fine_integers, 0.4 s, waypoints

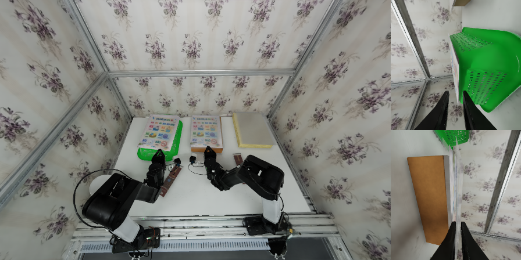R 395 -78 91, 99 -4 -15, 15 0 99, 11. L 383 205 113, 99 3 -15, -15 5 -99, 23. Camera -40 43 786, 65 -6 -76, -10 -99 0
39541,-7781,9147,13368,12856,11005,1101,38326,20492,11316,-12920,13212,-10802,2299

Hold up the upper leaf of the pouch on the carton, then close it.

39700,-7639,10344,15858,14813,9740,1054,38325,20492,11315,-12920,13212,-10801,2369
